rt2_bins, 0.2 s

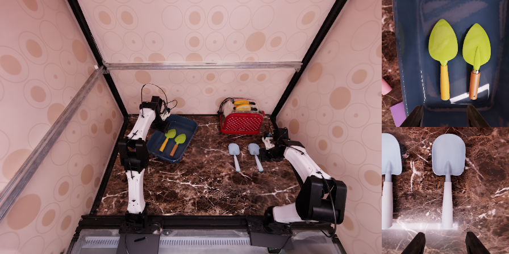R 312 -344 122, 32 -1 -95, 0 -100 1, 47. L 479 239 156, 22 -10 -97, -41 -91 0, 48. Camera -120 67 905, 64 0 -77, 0 -100 0

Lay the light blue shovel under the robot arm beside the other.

0 128 128 128 128 128 128 116 128 128 128 128 128 128 117
